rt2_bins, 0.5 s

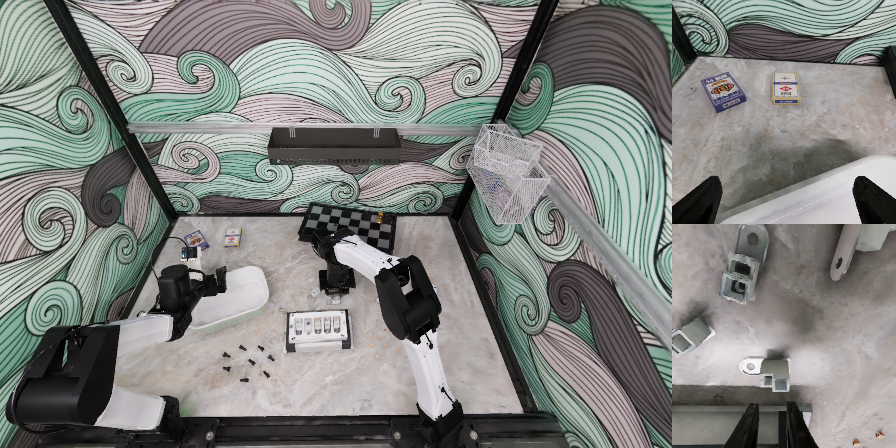R 352 -75 52, 0 1 -100, 10 -100 -1, 20. L 392 309 114, 90 1 -43, 4 -100 5, 91. Camera -123 -65 854, 69 -1 -72, 0 -100 1

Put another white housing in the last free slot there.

0 128 127 128 128 128 128 201 128 128 128 128 128 128 0
